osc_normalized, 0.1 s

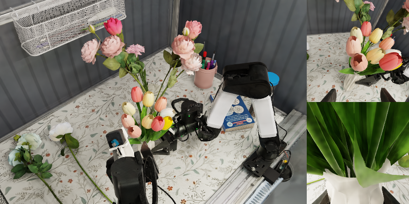R 281 35 128, 26 96 -4, 97 -26 -1, 60. L 196 154 314, 72 -63 -30, -55 -78 30, 57. Camera -115 385 891, 50 -48 -72, -69 -72 0

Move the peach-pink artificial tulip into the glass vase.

[0.000, 0.000, 0.000, 0.000, 0.000, 0.000, -0.18, -0.002, 0.000, 0.004, -0.004, -0.001, 0.002, -0.26]
